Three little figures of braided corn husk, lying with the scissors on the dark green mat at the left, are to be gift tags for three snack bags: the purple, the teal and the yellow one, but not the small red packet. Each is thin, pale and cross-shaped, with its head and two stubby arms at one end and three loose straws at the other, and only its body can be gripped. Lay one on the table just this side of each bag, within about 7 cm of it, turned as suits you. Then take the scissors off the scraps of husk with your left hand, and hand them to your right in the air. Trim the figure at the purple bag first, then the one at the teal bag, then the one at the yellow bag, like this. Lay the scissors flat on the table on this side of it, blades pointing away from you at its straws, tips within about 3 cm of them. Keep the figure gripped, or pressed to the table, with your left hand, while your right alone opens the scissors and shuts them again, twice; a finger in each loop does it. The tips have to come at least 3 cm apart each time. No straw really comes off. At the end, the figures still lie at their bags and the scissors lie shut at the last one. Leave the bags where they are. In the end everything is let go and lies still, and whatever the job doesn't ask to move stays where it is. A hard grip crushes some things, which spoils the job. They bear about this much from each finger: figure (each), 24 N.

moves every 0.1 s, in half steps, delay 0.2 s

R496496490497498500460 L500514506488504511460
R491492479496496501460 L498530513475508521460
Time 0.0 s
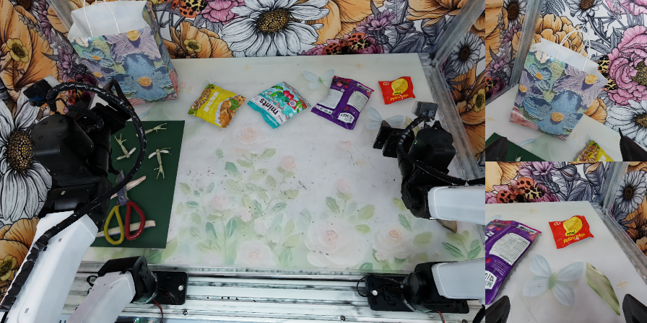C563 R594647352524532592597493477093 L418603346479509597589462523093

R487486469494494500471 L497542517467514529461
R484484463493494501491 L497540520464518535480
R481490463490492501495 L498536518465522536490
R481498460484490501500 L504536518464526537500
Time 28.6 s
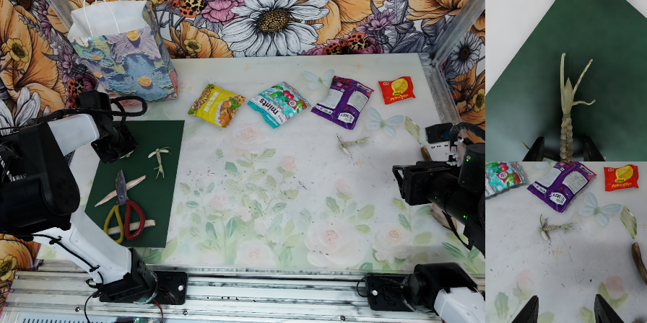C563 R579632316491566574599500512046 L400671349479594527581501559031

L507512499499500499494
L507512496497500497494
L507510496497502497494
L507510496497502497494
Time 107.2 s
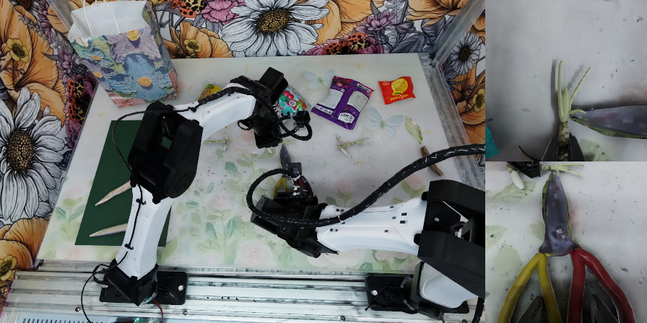C563 R523669317505567574600494499040 L511671353529596504513500401010

L501494501
L503494500
L501494501
L501494501
L500494503
L501496501
L501494501
L500496503
L500496503
L500496503
L501496501
L501496501
R499498501501500501460 L500496500
R499498501501500501460 L499496501
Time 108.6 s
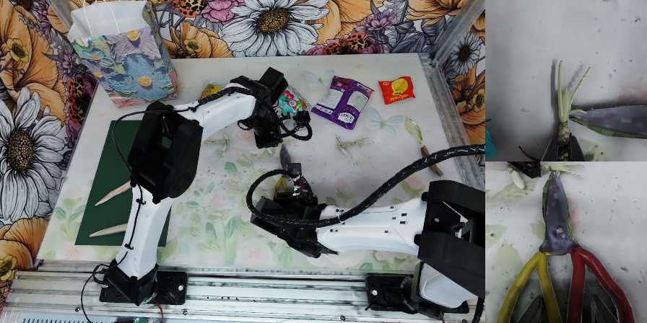C563 R523669317505567574600494499040 L511671353529596503513500401010

R499500501501500501470 L499496501
R499500501500500500470 L500496500
R499500501500500500470
hold
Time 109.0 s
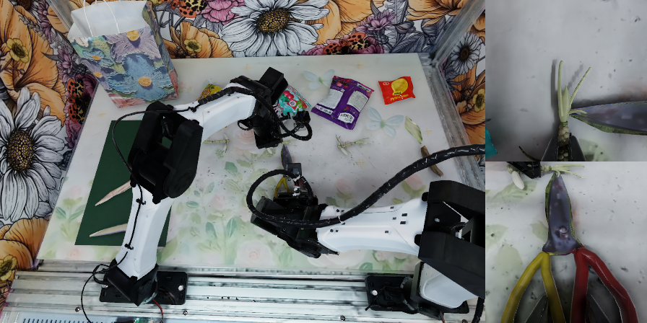C563 R523669317505567574600494499031 L511671353529596503513499401010

L499496501
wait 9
R499486501
R500474500
R504468499
R509464497
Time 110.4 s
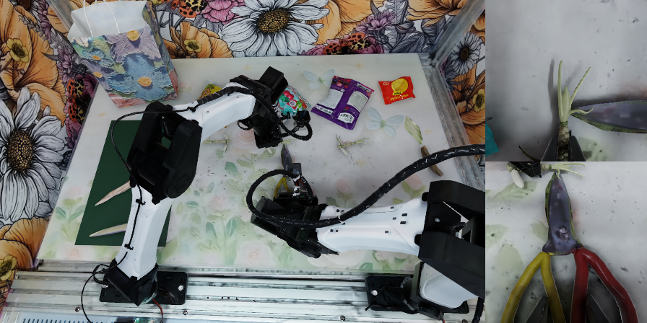C563 R523668317505567574600493499031 L511671353529596503513500401010

R516472493
R523484492
R526498489
R530512488
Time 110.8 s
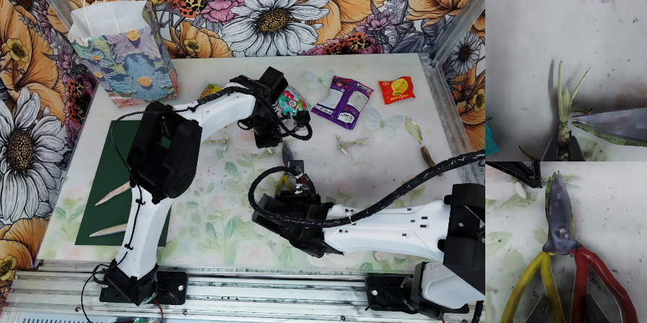C563 R523664316504567574600494499031 L511671353529596503513500401010

R524512491
R516512493
R506510497
R504510499
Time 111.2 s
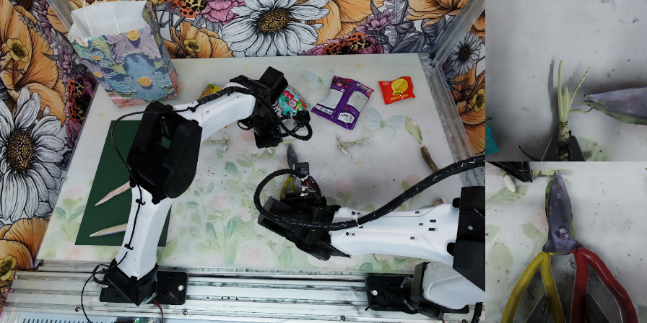C563 R527665315505567574600493500031 L511671353529596503513500401010

R504516499
R504520499
R506520497
R507520499
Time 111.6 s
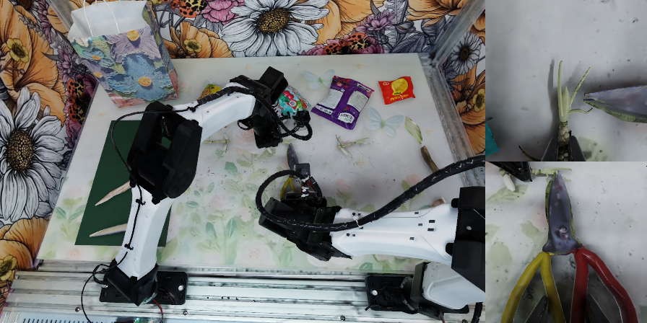C563 R527666315504567574600494500031 L511671353529596503513500401010

R509516497
R509514497
R509514497
R509514497
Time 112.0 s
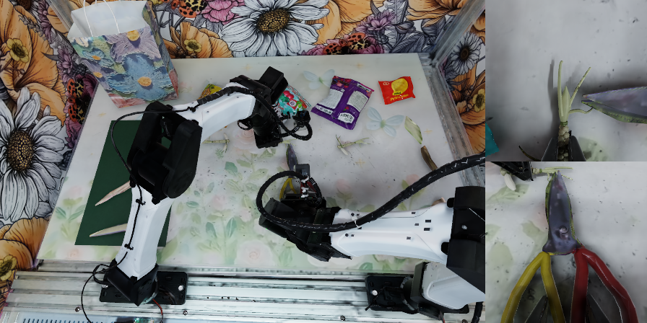C563 R526666315504566575600495500031 L511671353529596503513500401010

R507512496
R504508499
hold
hold
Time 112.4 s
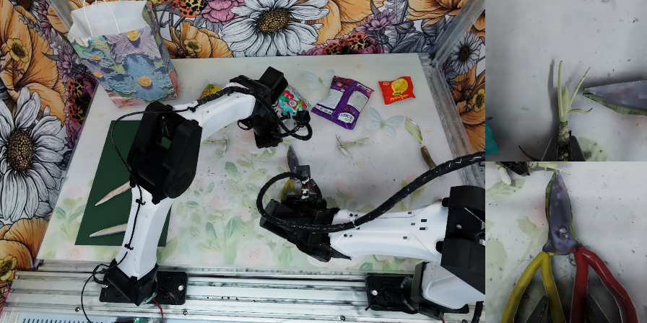C563 R527668315504567574600494500031 L511671353529596504513500401010

hold
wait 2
R501500504500500500514
R501500510500500500513
R501500510500500500511
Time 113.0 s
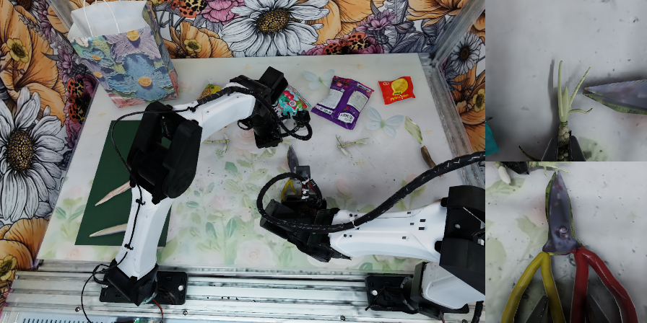C563 R527668315504567574600494500031 L511671353529596504513500401010

R502502514
R502504517
R502504514
R501502510
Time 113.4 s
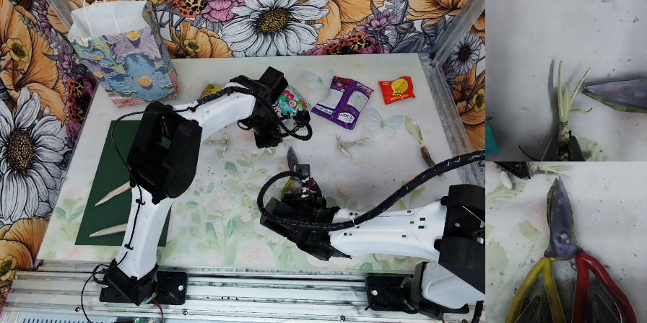C563 R527668316504566575600494500042 L511671353529596504513500401010

R497500506
R497500503
hold
R498500504499500501540
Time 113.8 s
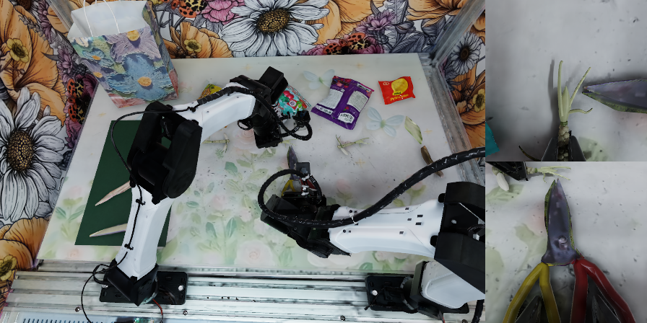C563 R527668317504566575600494500042 L511671353529596504513500401010

R498500504499500501540
R499500501499500501532
R497498500499500501512
R497498500500500500506
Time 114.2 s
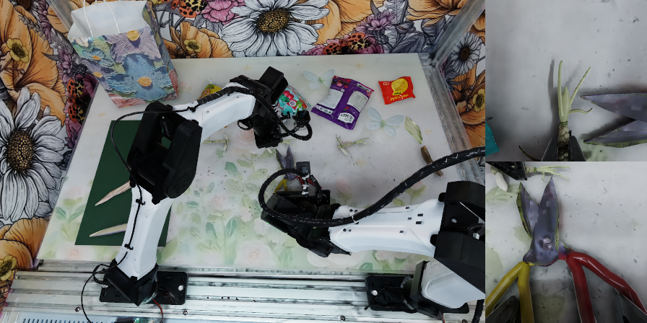C563 R527668317504567574600494500083 L511671353529596504513500401010

hold
hold
hold
hold
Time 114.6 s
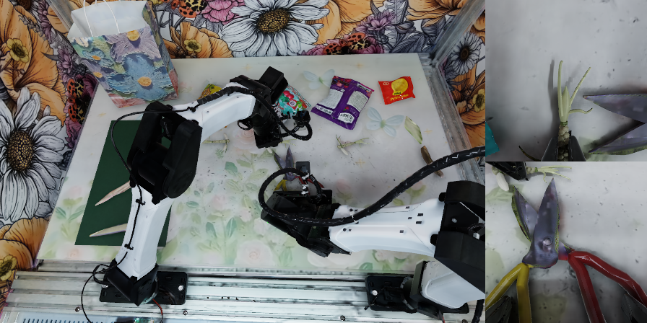C563 R527668318504567574600494500092 L511671353529596504513500401010

hold
hold
hold
hold
hold
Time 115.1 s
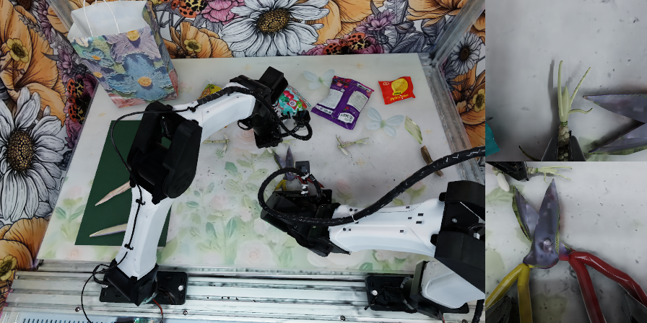C563 R527668318504567574600494500092 L511671353529596504513500401010

R500500500500500500460
R500500500500500500460
R500500500500500500469
R500500500500500500489
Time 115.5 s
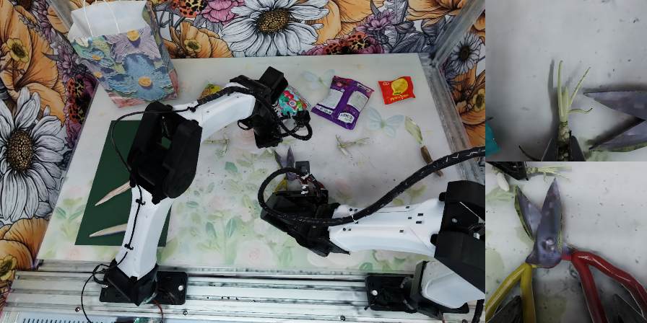C563 R527668318504567574600494500063 L511671353529596504513500401010

R500500500500500500495
hold
hold
hold
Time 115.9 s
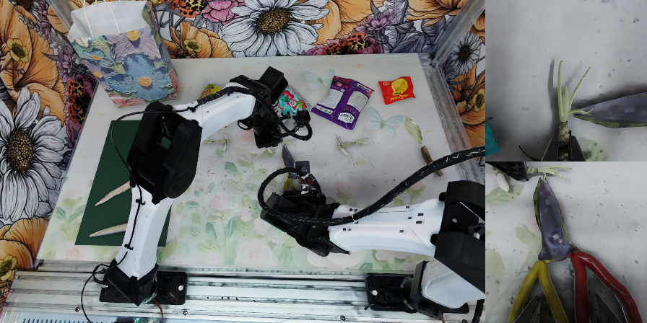C563 R527668318504567574600494500043 L511671353529596504513500401010

R500504494500488500500
R502506490500476500500
R502506487500474500500
R502502484499468501500
R500502483497464503500
R502502484497470503500
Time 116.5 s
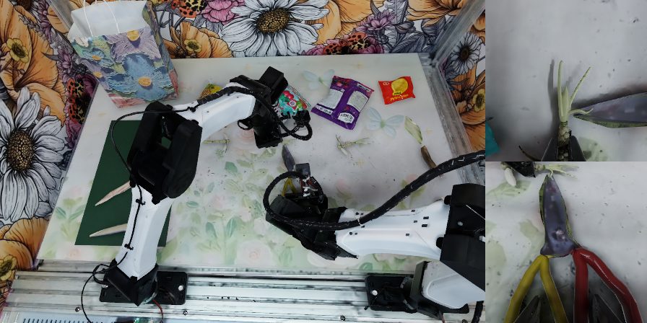C563 R527669317500566575600494506043 L511671353529596504513500401010

R497500491496480501495
R494498497497488500495
R496498498497492503500
R499498499497494503500
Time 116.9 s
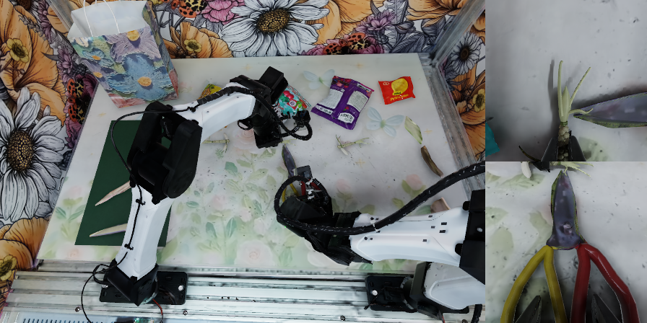C563 R527669315490566574598494519040 L511671353529596504513500401010

hold
hold
hold
hold
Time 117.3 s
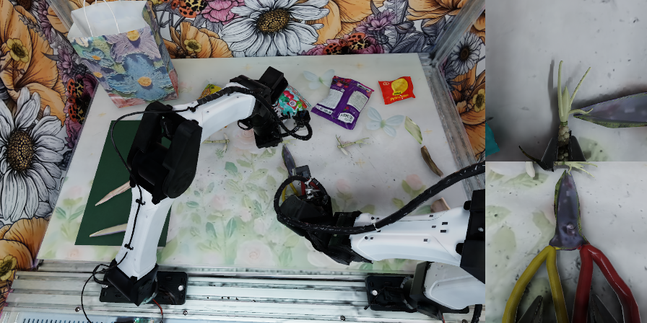C563 R527669315489567574598493521039 L511671353529596504513500401010

hold
hold
hold
hold
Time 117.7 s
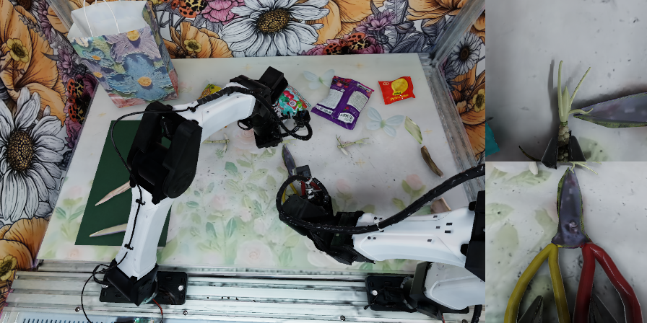C563 R527669315487568572597495523039 L511671353529596504513500401010

hold
R501498501503502500461
R501498501503502500461
R501498501501502499473
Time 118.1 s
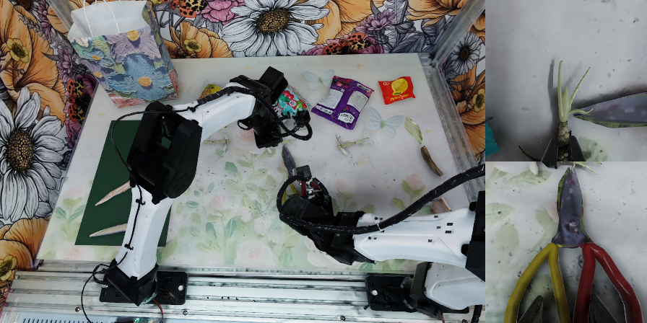C563 R527669315486568572597495523033 L511671353529596504513500401010

R501498501501502499473
R501498501501502499473
R501488501
R501480501
R500472500501508499490
R497466503501516501490
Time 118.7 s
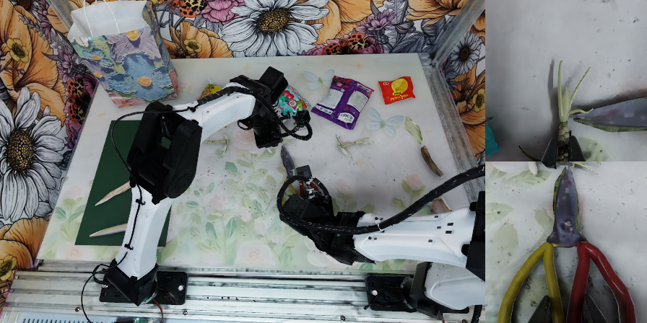C563 R527669315487568572597495523028 L511671353529596504513500401010

R490468501503524503490
R489474497504528502490
R493490493504530502490
R503508494503530497490
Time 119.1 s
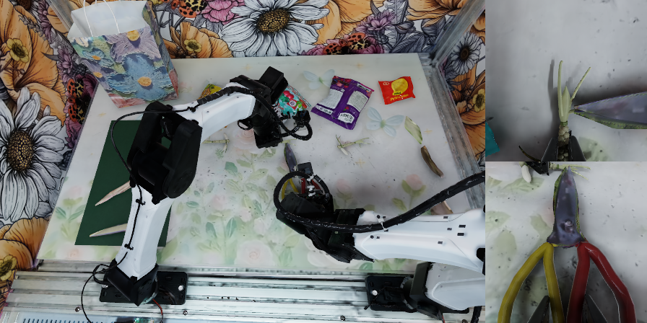C563 R527665315491568573599495516028 L511671353529596504513500401010

R511514497502524496490
R510512502502516496490
R503508503504510499490
R498506504504506499490
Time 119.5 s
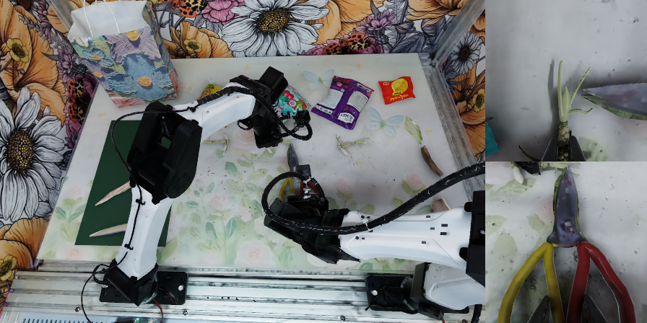C563 R527666313499569573600496505028 L511671353529596504513500401010

R496508504506504497490
R494510506504502499490
R494508506
R493504504
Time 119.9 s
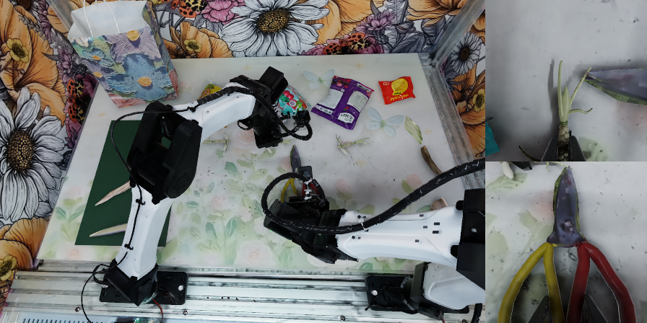C563 R528667313501569572600495503028 L511671353529596504513500401010

R496502504
R497502503
R497502503
hold
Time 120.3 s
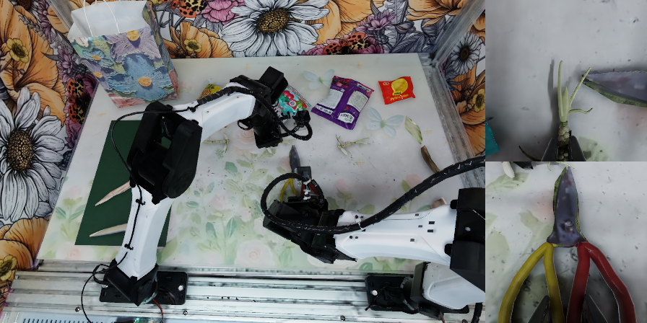C563 R527668314501569573600496503028 L511671353529596504513500401010

hold
R497498503
R496498501
R496498501
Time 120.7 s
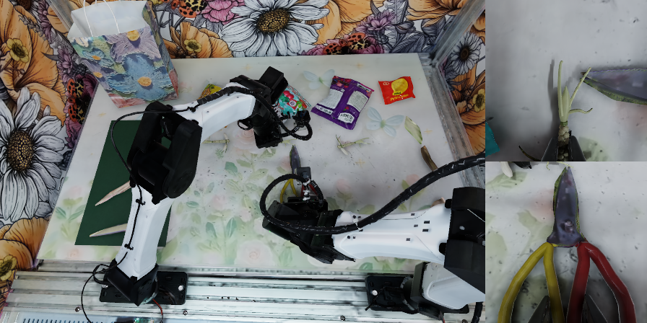C563 R527669314502568573600495502028 L511671353529596504513500401010

R497498500
hold
hold
hold
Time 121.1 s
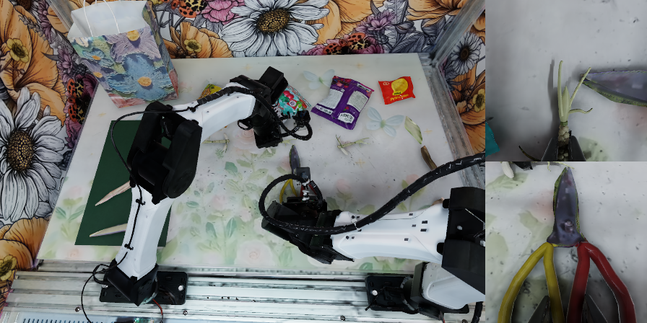C563 R527669314502568574600495502028 L511671353529596504513500401010

R500498508500500500516
R500498514500500500516
R500498517500500500514
R501502518
R507506521
R507508521
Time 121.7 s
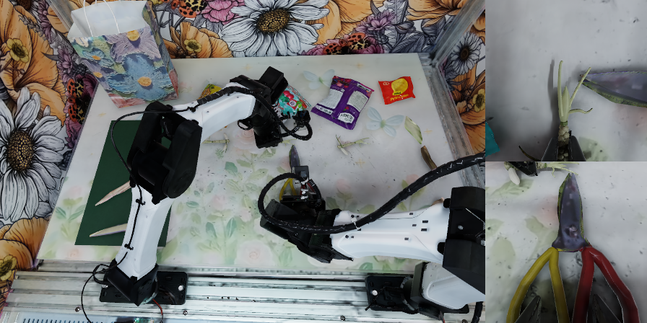C563 R526668315501567575600496502042 L511671353529596504513500401010

R504508516
R501508507
R501508501
R501508501
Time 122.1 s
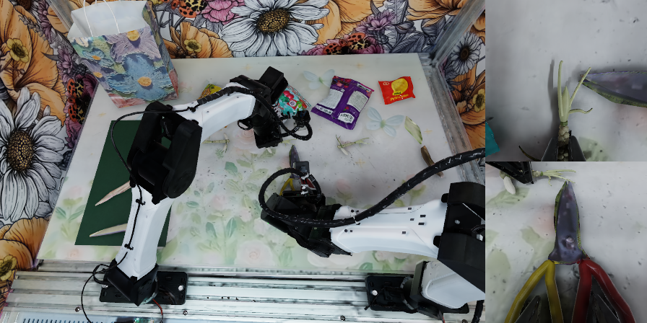C563 R526667318502566575600496501042 L511671353529596504513500401010

R503510500
R503510500496498498540
R503510500496498498540
R501508499496498498532
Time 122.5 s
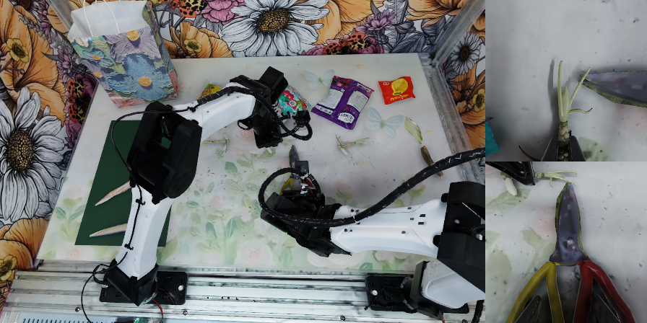C563 R526667318502566575600495502042 L511671353529596504513500401010

R503508497496498498512
R503506497497500500506
R503504497
hold
